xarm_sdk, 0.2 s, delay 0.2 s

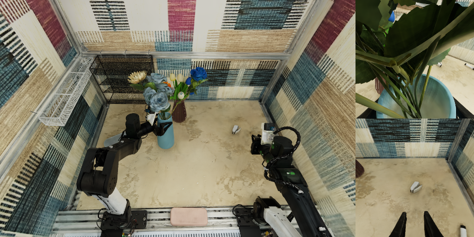R 292 -307 227, 91 -2 -41, -2 -100 -1, 24. L 420 120 208, 57 -82 -12, -80 -58 13, 77. Camera -115 65 884, 62 -1 -78, -2 -100 0
right.set_servo_cartesian([291.8, -307.1, 226.6, -178.7, -65.6, -2.5])
right.set_gripper_position(221)
left.set_servo_cartesian([419.8, 119.5, 208.3, 131.5, -79.7, -6.3])
left.set_gripper_position(708)

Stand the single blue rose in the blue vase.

right.set_servo_cartesian([287.7, -313.0, 233.2, -179.7, -65.5, -2.3])
right.set_gripper_position(218)
left.set_servo_cartesian([419.5, 113.7, 243.5, 129.8, -84.1, -4.5])
left.set_gripper_position(322)
